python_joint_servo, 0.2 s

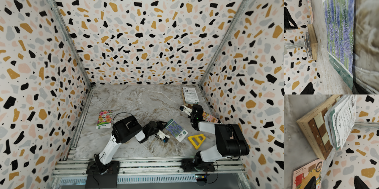R joints -1 87 28 28 22 -76, 380 -375 102, 79 -39 -47, 41 -23 88, 50. L joints -56 127 48 58 4 92, 276 -126 31, 46 -81 -35, -17 31 -94, 50. Camera -132 77 902, 64 -3 -76, -3 -100 2
right.servo_j([-0.017, 1.511, 0.491, 0.485, 0.392, -1.321])
right.gripper.move(0.050)
left.servo_j([-0.977, 2.218, 0.840, 1.016, 0.067, 1.605])
left.gripper.move(0.050)

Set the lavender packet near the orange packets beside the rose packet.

right.servo_j([0.147, 1.672, 0.522, 0.425, 0.899, -0.969])
left.servo_j([-0.979, 2.255, 0.923, 0.906, 0.057, 1.600])
